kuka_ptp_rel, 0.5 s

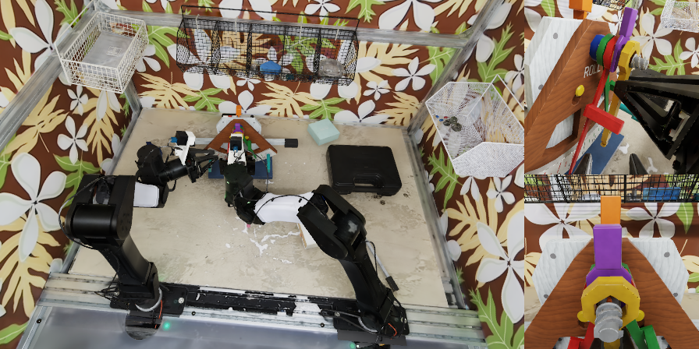R joints 57 127 81 49 53 -2, 417 101 194, 100 8 1, 8 -100 0, 12. L joints 3 97 35 59 59 -8, 384 178 174, 55 -84 -4, -82 -54 20, 29. Camera -158 2 876, 57 2 -82, 8 -100 3

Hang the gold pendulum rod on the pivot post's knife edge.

R: PTP_REL {A1 0.12, A2 -0.04, A3 0.04, A4 -0.11, A5 0.12, A6 0.00}
R: GRIP(0.0)
L: GRIP(29.4)
